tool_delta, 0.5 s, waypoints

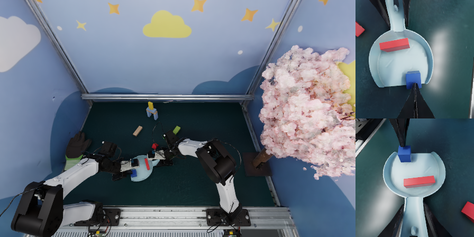R -107 866 346, -68 71 -18, -25 1 97, 32. L -244 848 286, 49 87 8, 17 -1 -99, 0. Camera 894, 1 79 61, 100 -1 0

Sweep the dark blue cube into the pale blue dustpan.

R500500500500500500468 L478481466498497503500
